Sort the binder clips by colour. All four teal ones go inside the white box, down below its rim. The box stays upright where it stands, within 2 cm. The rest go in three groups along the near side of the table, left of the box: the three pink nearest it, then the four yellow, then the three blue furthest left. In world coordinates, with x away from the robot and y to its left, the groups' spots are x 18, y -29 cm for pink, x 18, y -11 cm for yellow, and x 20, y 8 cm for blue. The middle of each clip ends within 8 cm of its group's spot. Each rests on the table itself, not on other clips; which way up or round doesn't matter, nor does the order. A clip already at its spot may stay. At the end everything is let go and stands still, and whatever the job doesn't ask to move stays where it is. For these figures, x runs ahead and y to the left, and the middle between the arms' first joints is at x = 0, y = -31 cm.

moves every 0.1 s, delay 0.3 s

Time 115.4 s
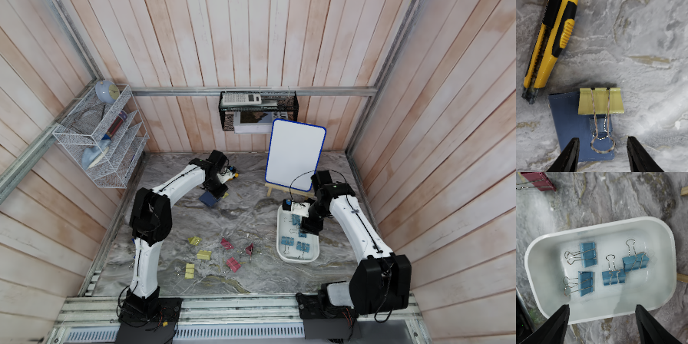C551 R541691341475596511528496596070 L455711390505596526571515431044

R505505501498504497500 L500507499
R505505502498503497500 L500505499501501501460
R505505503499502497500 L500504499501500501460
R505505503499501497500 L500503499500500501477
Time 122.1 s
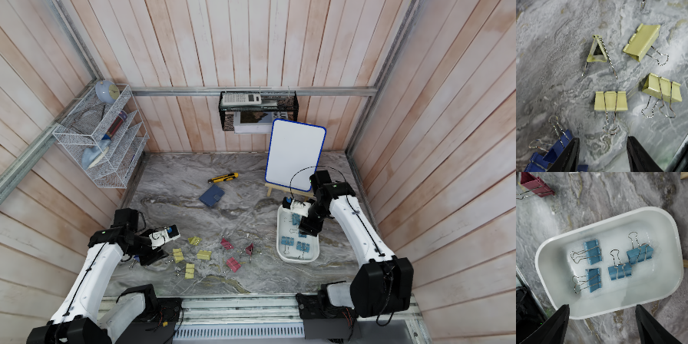C551 R541690339478597509538500592070 L413700324530592526546510412044

L480490527492483493514
L485492524495487494500
L494498512495492495500
L501503503495496495500
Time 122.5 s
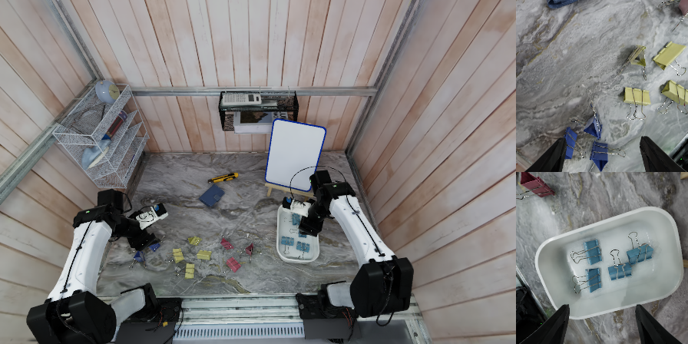C551 R541690339478597509538500592070 L404689335527592529562507422069

L505506497495498495500
L505506496495498495500
L505506496495498496500
L505506496495498496500
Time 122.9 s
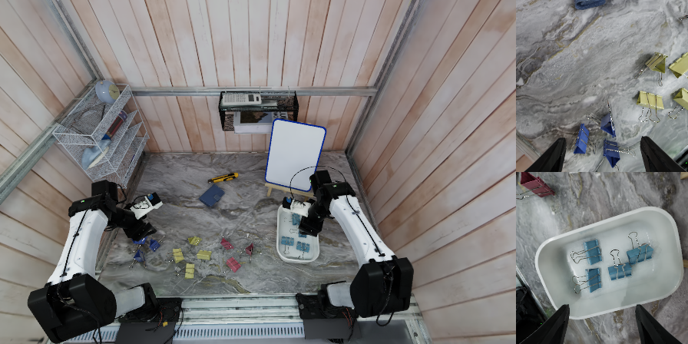C551 R541690339478597509538500592070 L401687340525592530567506426069

L505505497496499496500
L504503498497499497500
L504502499
L503501499
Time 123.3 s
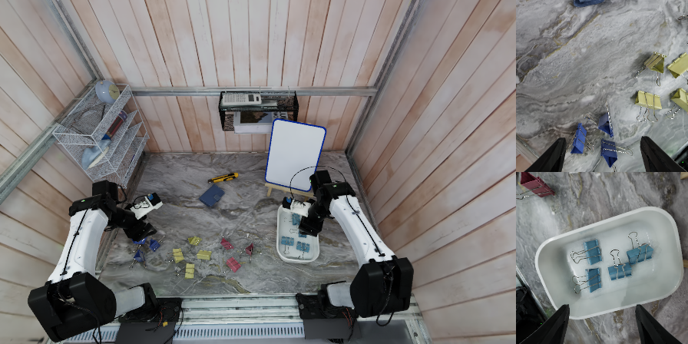C551 R541690339478597509538500592070 L401688339526592528568503427069

L502500500
hold
hold
hold
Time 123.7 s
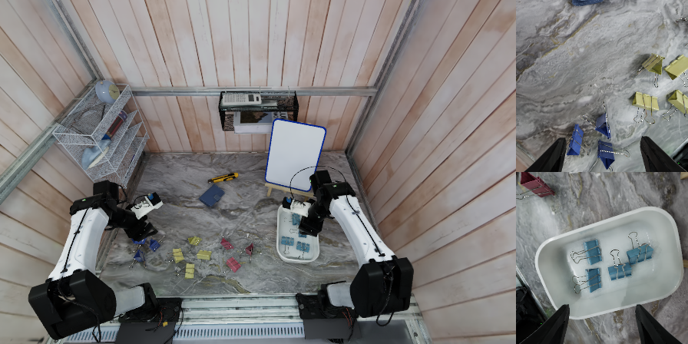C551 R541690339478597509538500592070 L401688339527592527569501428069

hold
hold
hold
hold
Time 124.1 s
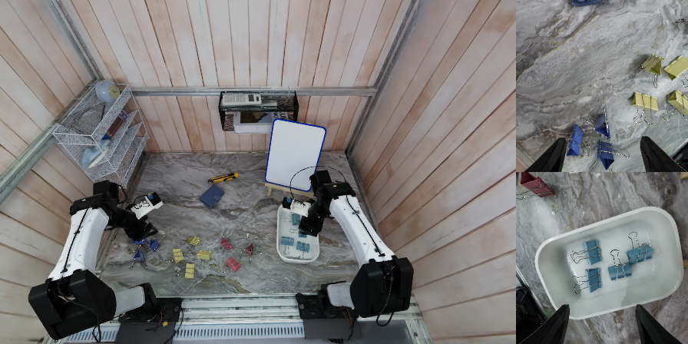C551 R541690339478597509538500592070 L401688339528592527569501428069

hold
hold
hold
hold
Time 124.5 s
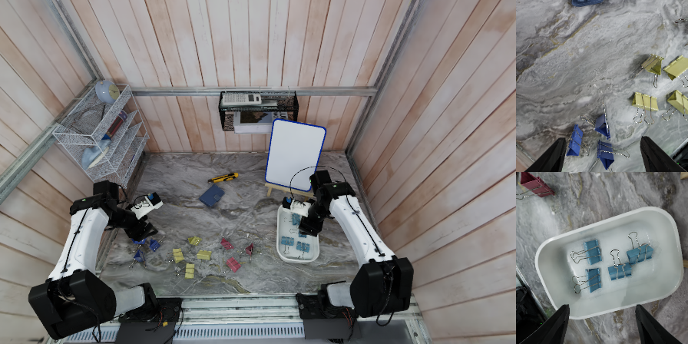C551 R541690339478597509538500592070 L401688339528592527569501428069

hold
hold
hold
hold
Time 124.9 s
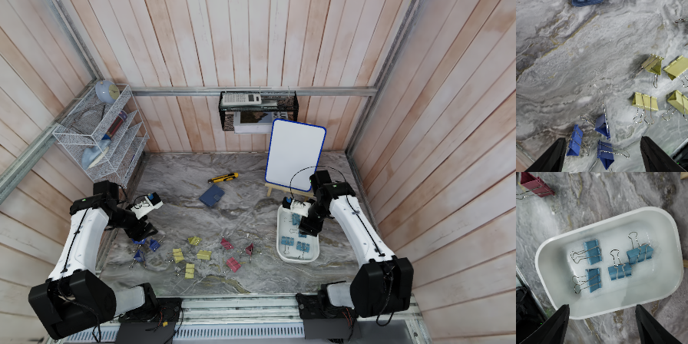C551 R541690339478597509538500592070 L401688339528592527569501428069

done
